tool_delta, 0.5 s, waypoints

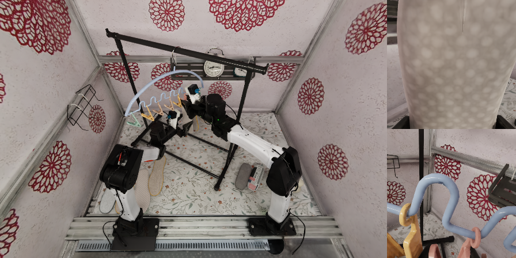R -43 478 572, -72 3 69, 69 -12 72, 31. L -39 622 584, 71 -7 70, 71 -1 -71, 70. Camera 865, 0 77 64, 100 0 0

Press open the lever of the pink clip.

R503501500499500500470 L499500500500499500496
